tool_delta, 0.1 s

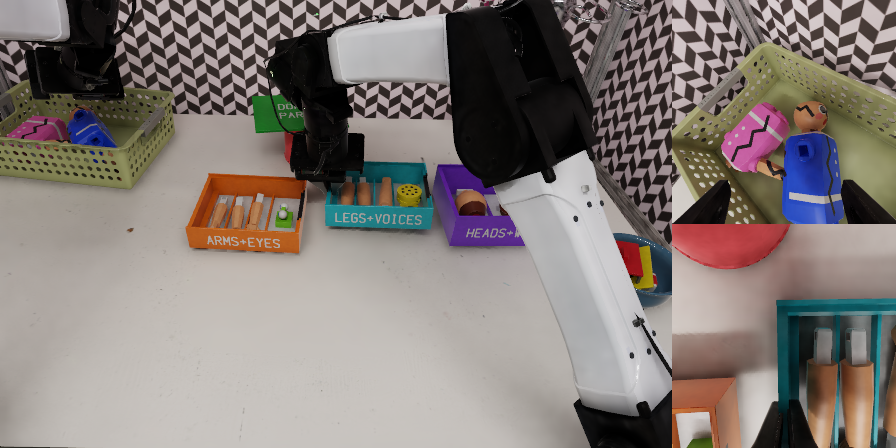R 6 438 600, 6 95 30, 100 -4 -6, 6. L -411 345 715, -57 61 55, 80 25 55, 73. Camera 480, 2 65 76, 100 -3 0

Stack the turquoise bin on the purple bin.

R506503451503505500494 L500500500500500500501
